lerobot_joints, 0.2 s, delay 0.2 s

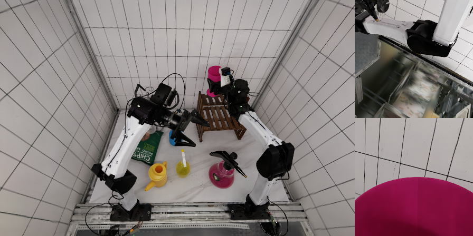R joints 14 107 103 10 -7 -9, 560 -137 446, 93 37 10, 35 -92 17, 77. L joints -36 100 134 -87 64 -63, 178 -4 459, -30 -89 -35, 26 -43 86, 92. Camera -117 84 894, 65 -2 -76, -1 -100 2
{"right_j1.pos": 13.6, "right_j2.pos": 107.0, "right_j3.pos": 102.9, "right_j4.pos": 9.8, "right_j5.pos": -7.3, "right_j6.pos": -8.9, "right_grip.pos": 83, "left_j1.pos": -35.6, "left_j2.pos": 99.6, "left_j3.pos": 134.0, "left_j4.pos": -86.8, "left_j5.pos": 63.7, "left_j6.pos": -63.3, "left_grip.pos": 100}

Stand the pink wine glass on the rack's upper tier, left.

{"right_j1.pos": 13.6, "right_j2.pos": 112.1, "right_j3.pos": 107.7, "right_j4.pos": 3.7, "right_j5.pos": -1.7, "right_j6.pos": 0.4, "right_grip.pos": 38, "left_j1.pos": -35.6, "left_j2.pos": 99.6, "left_j3.pos": 134.0, "left_j4.pos": -86.8, "left_j5.pos": 63.7, "left_j6.pos": -63.3, "left_grip.pos": 100}
